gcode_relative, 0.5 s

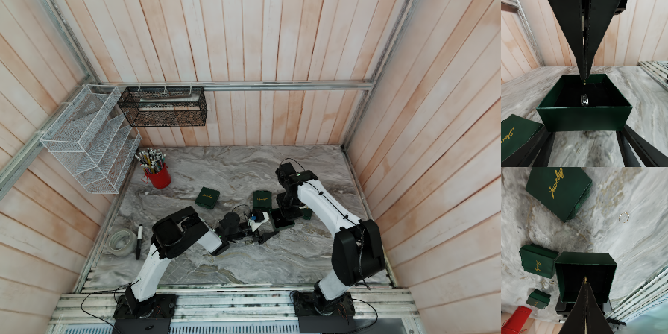R 281 -194 125, 6 9 -99, -96 -28 -8, 2. L 274 -147 66, 26 -96 -11, -96 -25 -9, 79. Camera -116 -65 913, 63 0 -78, -1 -100 -1

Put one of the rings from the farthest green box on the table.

T1 G91 G1 X1.3 Y-0.8 Z31.8 A0.0 B0.0 C0.0 S0.0
T2 G91 G1 X0.0 Y0.0 Z0.0 A0.0 B0.0 C0.0 S74.6
